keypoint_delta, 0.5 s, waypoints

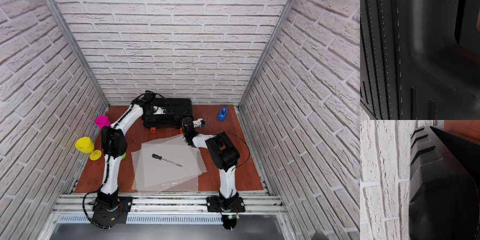R 54 755 638, -4 26 96, 0 97 -26, 77. L -189 748 672, 3 84 54, 2 54 -84, 82. Camera 891, 1 78 63, 100 -1 0

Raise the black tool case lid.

R501513533500502502504509495 L497480512502494518499489504
